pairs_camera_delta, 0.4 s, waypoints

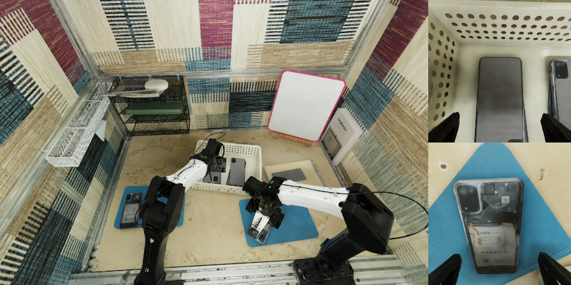R 199 311 818, 2 65 76, -83 -41 38, 91. L -8 102 967, 9 8 99, 99 8 -10, 91. Camera 879, -2 -65 -76

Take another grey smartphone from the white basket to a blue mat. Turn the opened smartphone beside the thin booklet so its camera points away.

R: position x=+1 y=+5 z=+3 rotation rx=-0.2 ry=+0.0 rz=-1.5 grip=+1 | L: position x=+0 y=+18 z=+13 rotation rx=-2.0 ry=+0.0 rz=+0.8 grip=+1
